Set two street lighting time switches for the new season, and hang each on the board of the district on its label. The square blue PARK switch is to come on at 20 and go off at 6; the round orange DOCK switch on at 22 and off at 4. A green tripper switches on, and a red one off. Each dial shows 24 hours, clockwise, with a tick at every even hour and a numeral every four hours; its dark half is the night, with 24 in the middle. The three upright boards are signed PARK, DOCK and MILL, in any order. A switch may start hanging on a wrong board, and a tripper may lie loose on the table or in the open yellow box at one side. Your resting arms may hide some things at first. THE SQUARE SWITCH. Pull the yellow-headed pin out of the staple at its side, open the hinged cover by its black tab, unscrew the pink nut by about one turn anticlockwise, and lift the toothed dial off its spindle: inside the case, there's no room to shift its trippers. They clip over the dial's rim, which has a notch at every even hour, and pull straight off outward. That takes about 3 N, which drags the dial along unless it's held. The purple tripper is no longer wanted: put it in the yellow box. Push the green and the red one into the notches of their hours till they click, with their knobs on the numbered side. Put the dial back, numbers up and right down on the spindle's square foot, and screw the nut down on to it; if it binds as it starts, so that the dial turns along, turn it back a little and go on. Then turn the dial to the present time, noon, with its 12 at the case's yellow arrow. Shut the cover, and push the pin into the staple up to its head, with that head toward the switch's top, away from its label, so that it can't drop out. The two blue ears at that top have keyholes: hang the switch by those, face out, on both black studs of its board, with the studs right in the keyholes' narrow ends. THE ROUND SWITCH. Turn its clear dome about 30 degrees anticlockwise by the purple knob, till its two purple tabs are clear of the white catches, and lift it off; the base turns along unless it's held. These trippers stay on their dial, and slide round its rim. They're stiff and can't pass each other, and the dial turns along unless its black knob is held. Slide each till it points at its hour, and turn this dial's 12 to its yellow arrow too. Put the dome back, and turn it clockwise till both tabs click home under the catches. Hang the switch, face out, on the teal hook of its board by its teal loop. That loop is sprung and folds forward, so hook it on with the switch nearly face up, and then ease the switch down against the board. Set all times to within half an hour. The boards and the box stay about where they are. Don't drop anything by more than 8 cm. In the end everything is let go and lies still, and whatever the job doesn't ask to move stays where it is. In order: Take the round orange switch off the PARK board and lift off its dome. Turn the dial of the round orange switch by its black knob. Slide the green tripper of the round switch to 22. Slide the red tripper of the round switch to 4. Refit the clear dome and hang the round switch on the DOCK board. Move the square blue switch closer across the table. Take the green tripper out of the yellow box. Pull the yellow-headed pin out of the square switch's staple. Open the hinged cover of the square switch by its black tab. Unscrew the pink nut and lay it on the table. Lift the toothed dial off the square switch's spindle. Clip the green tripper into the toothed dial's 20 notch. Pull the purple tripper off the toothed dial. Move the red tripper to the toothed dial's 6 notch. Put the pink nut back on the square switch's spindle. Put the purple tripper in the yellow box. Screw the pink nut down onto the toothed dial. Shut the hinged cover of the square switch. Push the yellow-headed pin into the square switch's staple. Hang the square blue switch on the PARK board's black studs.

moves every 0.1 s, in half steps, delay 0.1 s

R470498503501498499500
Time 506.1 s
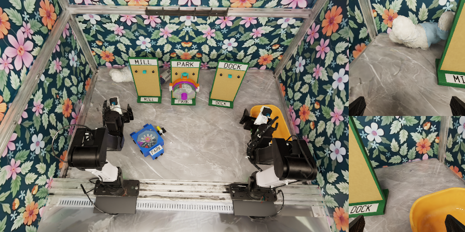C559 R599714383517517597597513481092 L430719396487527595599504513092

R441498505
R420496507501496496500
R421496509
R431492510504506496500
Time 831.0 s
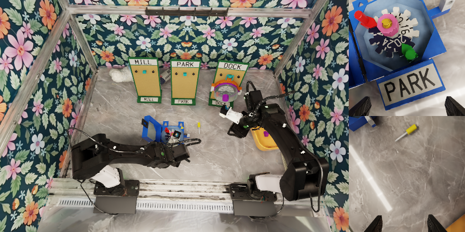C559 R564711357468593519555502584052 L496735340511583554591514460081

R427484514503494508500 L505474510539474476511
R413482515505490510500 L504476498540476477506
R433486514505494507500 L503478506535478480500
R431486515505494507500 L500480506535476480500
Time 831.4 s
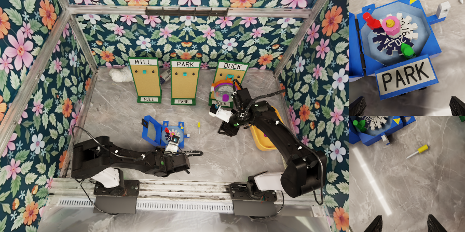C559 R552709358464592517549503587052 L496735338513575565594512467092

R426484516506492508500 L497480503537476480500
R411482516505490510500 L497482494540476480500
R431486515506492508500 L496482502535478483500
R431484515506494508500 L494480503536478482500
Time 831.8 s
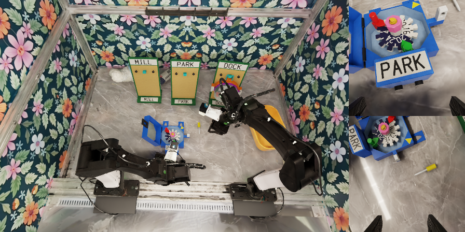C559 R541707359460590516543503590052 L497736335512567574596511474092

R426484516505492510500 L492478500537478480500
R409480516505488510500 L494478492540480480500
R427484514506492508500 L497476497533482482500
R425484513505492510500 L501470499536482479500
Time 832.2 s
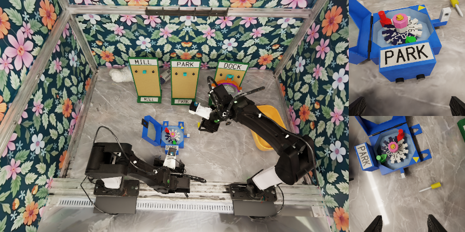C559 R529705361457589514537503593052 L496738332509557581598510482092

R421484512505490510500 L501468496537482477500
R407482515505486510500 L500472489542482479500
R424486511505490510500 L497472494535486483500
R425484510505490510500 L496468504529490486500
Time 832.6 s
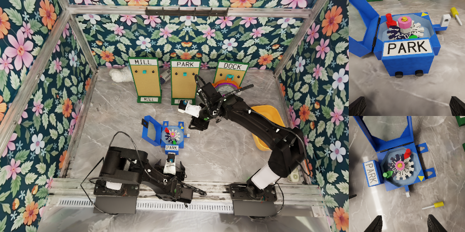C559 R518704362453587513531503595052 L496738329506547588599506490092

R421482509503488511500 L496464510522494488500
R403480511505486513500 L499468510518498492500
R421486506502488510500 L503472508515500495500
R424488503500488511500 L505476507515502498500
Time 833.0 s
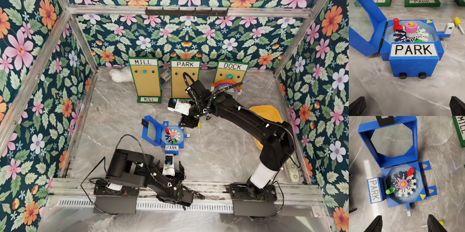C559 R506702364450586512525501597052 L495737329504542591600502495092

R418484503500486511500 L506478505513502498500
R404482504502484513500 L504486504508502500500
R422488499499486510500 L501492501
R425490496499486510500
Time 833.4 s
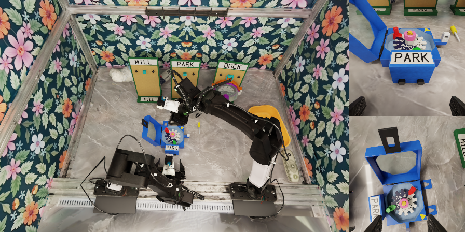C559 R494700366446583510519500598052 L495734330505537593600501495092

R426490497497486509500
R423488497500486508500
R429494491499486507500
R451500488496488504500
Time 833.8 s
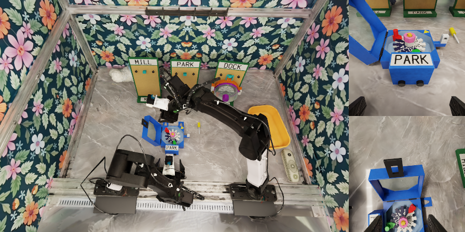C559 R483697367442581509514499599052 L495734330505536593600501494092

R461508492497490503500
R467512491497492503500
R467516491497492503500
R467516491497492503500
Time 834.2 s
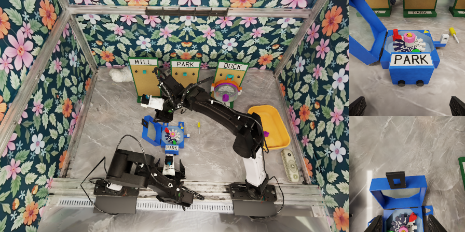C559 R478698367441581507511500599052 L495734330505536593600501494092

R467512491499494504500
R469510493499494504500
R469508493500494506500
R467508497500494506500
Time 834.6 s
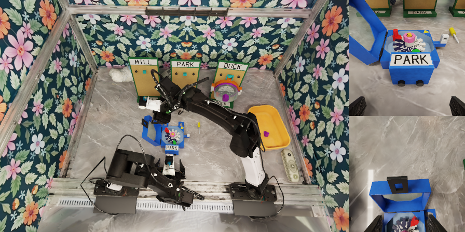C559 R476700367442581505510501600052 L495734330505536593600501494092

R473506497500496506500
R476502497500496506500
R480500495500496506500
R480498495500496506500
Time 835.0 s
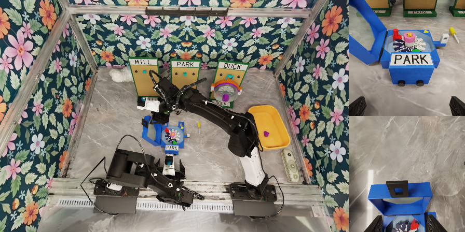C559 R474701367442581505509501600052 L495734330505537593600501494092

R481498496500496506500
R481498496500496506500
R484500496
R490500496
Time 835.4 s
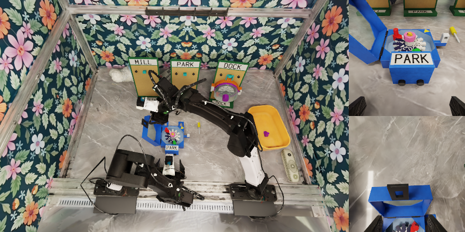C559 R473701367441580504508500600052 L495734330505537593600501494092

R494500497
hold
hold
hold
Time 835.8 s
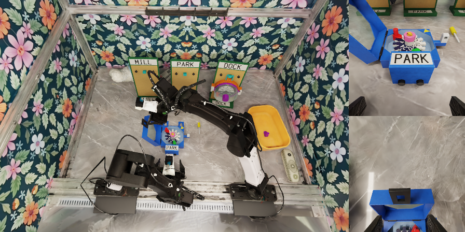C559 R472701367439579504507501600052 L495734330505537593600501494092

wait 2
R486512495 L504506523
R468522490 L507510545
R460530490500500497500 L508514559
R463532496 L511508562
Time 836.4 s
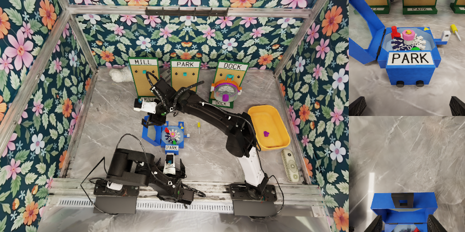C559 R469703365439579503506501600052 L495736333504538592600503495092

R476522505 L522500544505504494500
R485514513 L524496536505504494500
R488510516503506500500 L518492533507502493500
R486512515 L510492534507500495500
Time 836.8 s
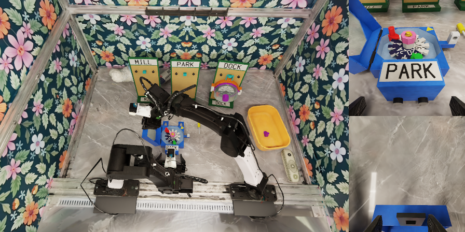C559 R465707364440580501505503600052 L497739339504539592600503494092

R490514510 L505492527507500495500
R495510509 L505492524507500495500
R497504509 L502494524507500495500
R500500508 L498496526506498497500
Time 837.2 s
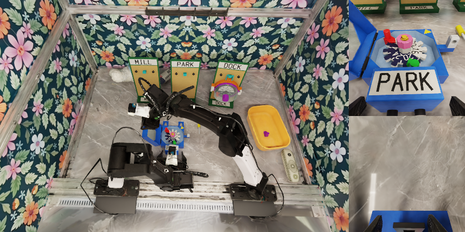C559 R463709364439580501505503600052 L498740342505539592600503493092

R502500510 L497498527
R502502510 L499496521
R500502508 L496498516
R502502507 L496498510
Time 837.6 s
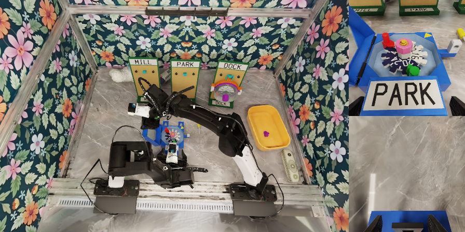C559 R463708364440580502506502600052 L499740345506538592600503493092

R502502504 L493498507
L492498509
L490498507
L493498507
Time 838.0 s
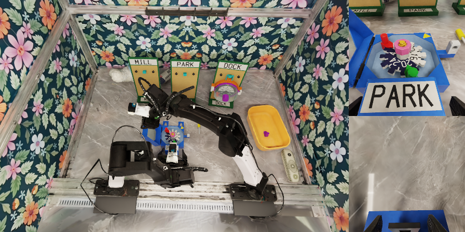C559 R463709365440580503507501600052 L499740345506538592600502493092

L496496504
L497496503
L499496501
L499496501
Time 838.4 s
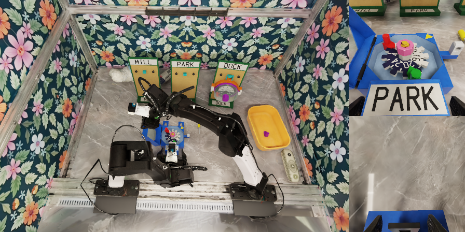C559 R463709365440580503507501600052 L498740346505538593600502493092

hold
hold
hold
hold
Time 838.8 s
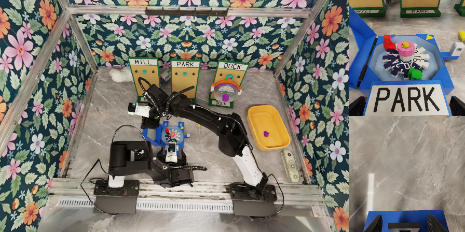C559 R463709365440580503507501600052 L498740346505537593600502494092

R500500500500498500475 L500498500499500499460
R500500500500498500475 L500500500499500499460
R500500500500498500486 L500500500499500499460
L501500499499500499460
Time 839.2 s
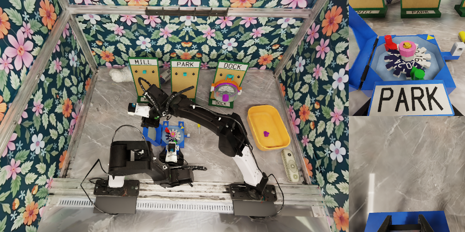C559 R463709365440580503507502600030 L498740346505537593600502494067

L501500499499502499460
L501500499499500499460
R500500503501500499507
hold
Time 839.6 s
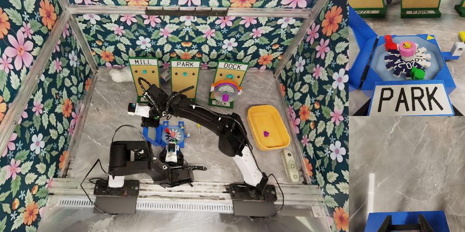C559 R463709365440580503506502600030 L498740346505537593600502494067

R523490502501500501500
R547480500
R566474496502500504500
R585470491
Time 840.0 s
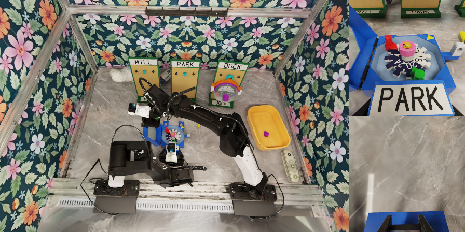C559 R464708365438579503505500600030 L498740346505537593600502494067

R596472491497502503500
R602476490
R602484490497502500500
R600492489497502500500
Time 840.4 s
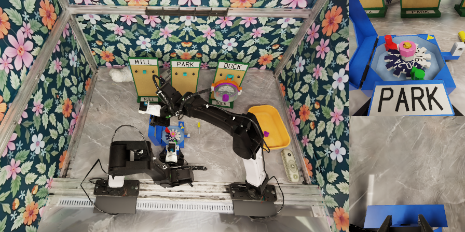C559 R475705364435576503505500600030 L498740346505537593600502494067

R599502488
R597508486497502500500
R594518486
R593524485497502500500
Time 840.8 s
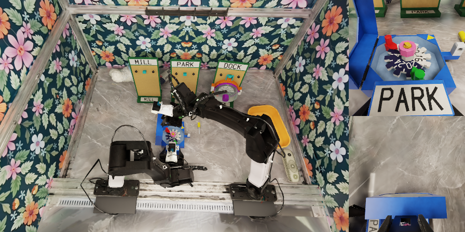C559 R488705364433574503505501600030 L498740346505537593600502494067

R590532485
R587538485499502499500
R582544486499500499500
R579550486500500500500
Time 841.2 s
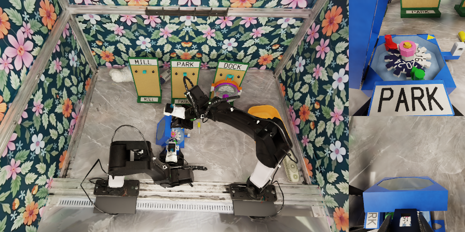C559 R499709363431573503506502600030 L498740346505537593600501494067

R572554485
R566558485500498500500
R557562485501498501500
R552566485
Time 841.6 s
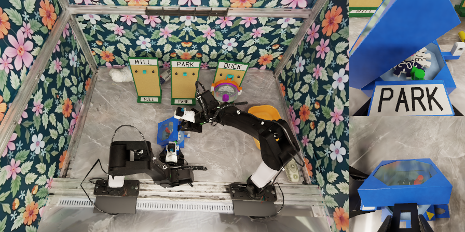C559 R509717363430571502507504600030 L498740346505537593600501494067

R546570485504496501500
R541570489507496501500
R533574487506496500500
R529580486504496498500
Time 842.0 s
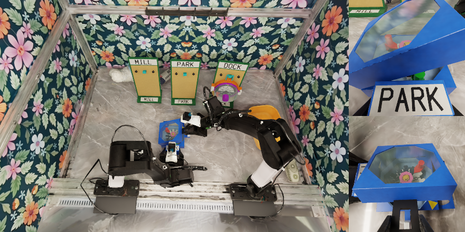C559 R515725363427568503507503600030 L498740346505537593600502494067

R522564485
R517554488
R512546490501500499500
R510540490
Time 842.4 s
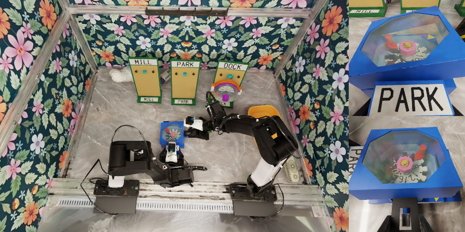C559 R518734363426568504507502600031 L498740346505537593600502494067

R510542490
R508538488
R508536488
R508530488
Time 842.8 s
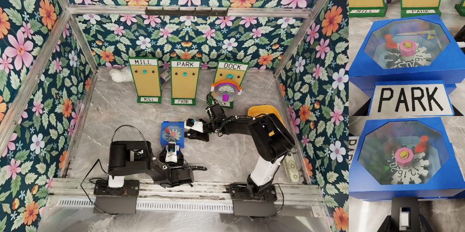C559 R519738363426567504507502600031 L498740346505537593600502494067

R507526490
R508526488
R508528488
R508530488
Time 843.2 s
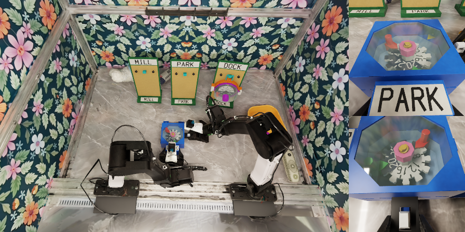C559 R519741363426567504506502600031 L498740346505537593600502494067

R507526487
R508524488
R508526488
R508524488
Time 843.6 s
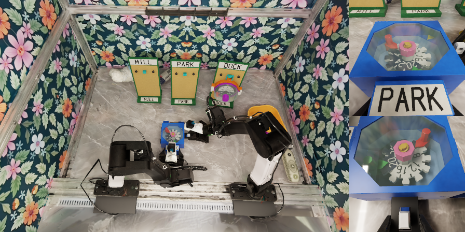C559 R519741363425566504506501600030 L498740346505537593600502494067

R509524487
R509524487
R509524487
R509526487
R509524487
R509524487497502494525
R509524487497502494525
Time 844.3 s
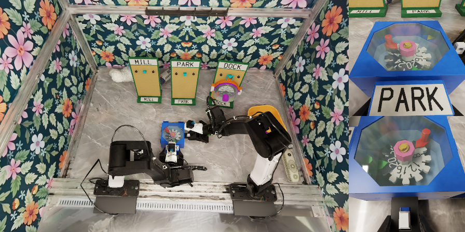C559 R518742363425566504506500600035 L498740346505537593600502494067

R509520484496500496515
R505508486
R500500492
R498498493
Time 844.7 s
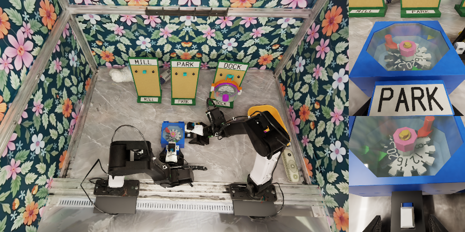C559 R520745362427568504507501600054 L498740346505537593600501494067

R515482492
R531468493
R546452494
R554438495
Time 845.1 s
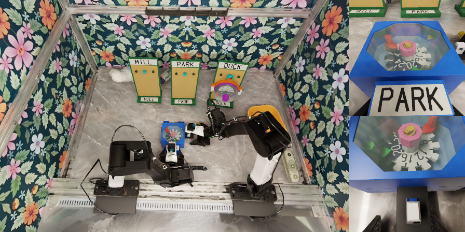C559 R522744361428569504507502600054 L498740346505537593600501494067

R540450498493512499500
R521466501484524494500
R510480507480534489500
R508486515477544484500
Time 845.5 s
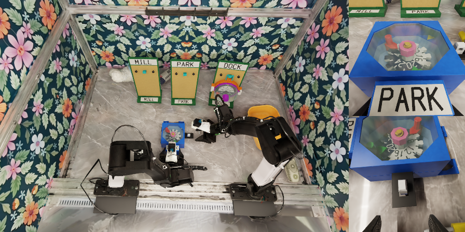C559 R528738362429570508514503599054 L498740346505537593600501494067

R508482524478548482500
R508476532481552482500
R509472538482554484492
R509474538484556482492
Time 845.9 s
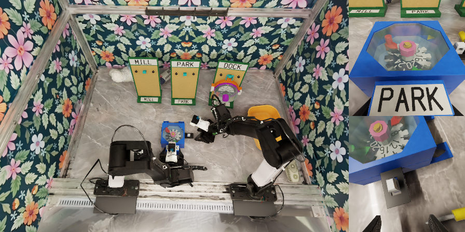C559 R529739364439578512534512593053 L498740346505537593600501494067

R510474536482556481492
R510474536482556481500
R513476536481556482494
R515482533479556481495
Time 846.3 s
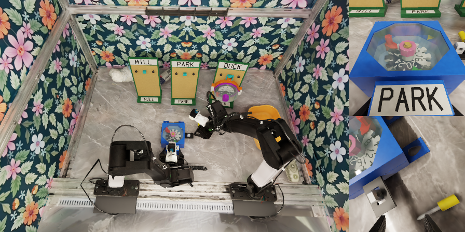C559 R529736368450584519556515581043 L498740346505537593600501494067

R518490528478556480493
R518496525477556478500
R518494522477556478494
R518492522477556478500
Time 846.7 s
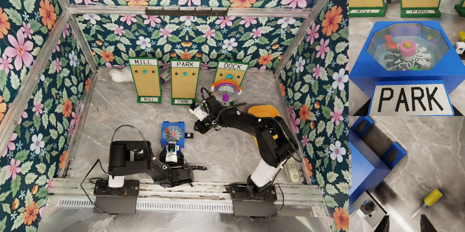C559 R529734373463590522575515564035 L498740346505537593600501494067

R519492520478556477500
R521492519478556477500
R522494518478554477500
R523492516478554477500
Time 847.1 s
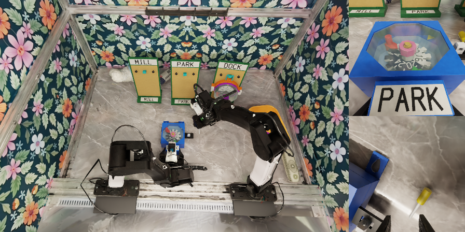C559 R530733377476595520590513542032 L498740346505537593600501494067

R523492516479552478500
R523492510479550478500
R521494506482542481500
R521494503482540481500
